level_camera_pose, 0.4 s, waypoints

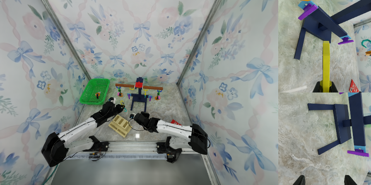R 27 749 347, -15 66 74, 27 -69 67, 50. L -143 713 409, 54 50 67, 67 -74 1, 12. Camera 898, 0 78 63, 100 0 0
R507687337485566574527431567050 L464678352554550567567426501012

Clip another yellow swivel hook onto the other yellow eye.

R541695331520586547531449580073 L471672359537519591588462472000
